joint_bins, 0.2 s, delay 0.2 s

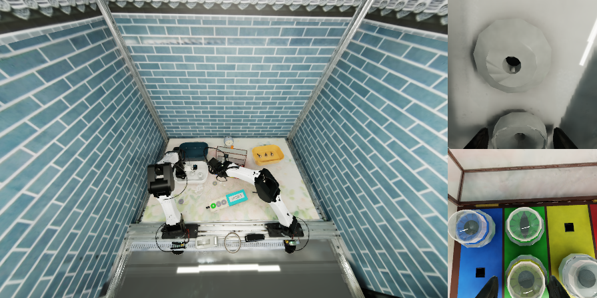R joints 53 132 106 -46 32 59, 380 45 57, 58 -11 -81, -21 -98 -2, 45. L joints 7 115 79 -54 0 87, 359 351 21, 0 0 -100, -98 -18 0, 57. Camera -107 61 891, 63 -1 -77, -1 -100 1

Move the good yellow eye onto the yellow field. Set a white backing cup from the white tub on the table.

128 128 128 128 128 128 124 128 128 128 128 128 128 157
